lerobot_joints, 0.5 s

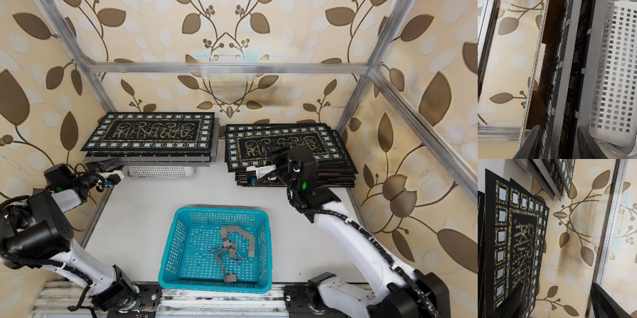R joints 20 70 53 0 -3 -94, 382 -153 288, 87 38 -30, 27 15 95, 64. L joints 37 104 56 22 62 97, 429 436 180, 85 -48 -20, -30 -15 -94, 33. Camera -56 -58 798, 64 1 -77, 1 -100 -1
{"right_j1.pos": 20.4, "right_j2.pos": 70.4, "right_j3.pos": 53.2, "right_j4.pos": -0.4, "right_j5.pos": -2.5, "right_j6.pos": -93.5, "right_grip.pos": 68, "left_j1.pos": 37.0, "left_j2.pos": 103.9, "left_j3.pos": 55.7, "left_j4.pos": 21.6, "left_j5.pos": 62.4, "left_j6.pos": 96.7, "left_grip.pos": 36}

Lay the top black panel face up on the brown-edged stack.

{"right_j1.pos": 19.5, "right_j2.pos": 71.7, "right_j3.pos": 53.1, "right_j4.pos": 8.0, "right_j5.pos": 0.0, "right_j6.pos": -90.8, "right_grip.pos": 70, "left_j1.pos": 37.0, "left_j2.pos": 101.7, "left_j3.pos": 56.5, "left_j4.pos": 29.7, "left_j5.pos": 64.8, "left_j6.pos": 96.6, "left_grip.pos": 36}
